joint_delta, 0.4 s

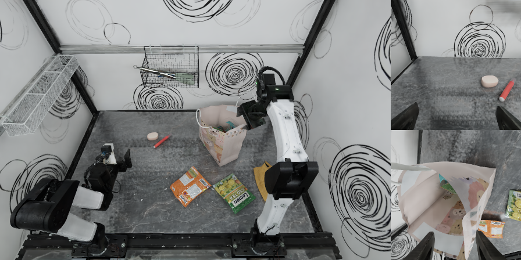R joints -1 106 120 -82 -16 66, 407 -258 285, 37 28 -89, -81 -38 -46, 50. L joints -6 87 9 70 -7 0, 357 292 134, 99 2 -14, 2 -100 0, 93. Camera -128 -61 879, 64 0 -77, -1 -100 0

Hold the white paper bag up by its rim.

R534569490471595527501
